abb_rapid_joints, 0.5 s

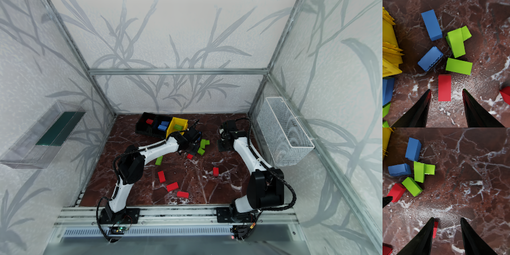R joints 7 86 67 -51 0 -1, 337 -268 133, 35 5 -93, 13 -99 0, 43. L joints -49 125 104 -43 -7 -19, 357 -80 76, 36 -24 -90, -49 -87 4, 56. Camera -119 -69 881, 63 -1 -77, -1 -100 0
T_ROB_R: MoveAbsJ [7.1,85.5,67.2,-50.6,0.1,-0.9], vmax, fine, tool0;
T_ROB_R: g_MoveTo 43.0;
T_ROB_L: MoveAbsJ [-48.8,125.1,103.5,-42.9,-7.1,-19.0], vmax, fine, tool0;
T_ROB_L: g_MoveTo 56.0;

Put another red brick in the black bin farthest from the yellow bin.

T_ROB_L: MoveAbsJ [-48.8,126.1,103.1,-43.0,-7.1,-18.9], vmax, fine, tool0;
